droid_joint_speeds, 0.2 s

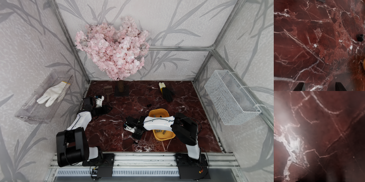R joints 66 116 75 -41 0 -2, 164 53 16, 4 12 -99, 92 -39 -1, 43. L joints 14 78 42 -20 40 -5, 324 267 124, 54 -54 -65, -10 -80 59, 33. Camera -115 61 880, 63 -1 -77, 0 -100 1

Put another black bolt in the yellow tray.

[0.00, 0.01, 0.02, 0.00, 0.00, -0.01, 0.52, 0.00, 0.00, 0.00, 0.00, 0.00, 0.00, 0.63]
